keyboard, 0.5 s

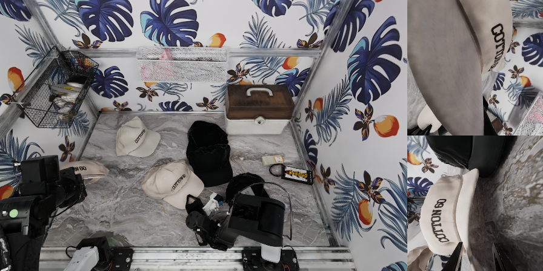R -54 855 335, -39 39 83, 30 91 -28, 36. L -391 599 301, -13 74 65, -28 -66 69, 5. Camera 884, 0 78 63, 100 0 0

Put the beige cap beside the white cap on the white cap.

R> d4 r15 s1 i5 e2 j9 x32 L> x5
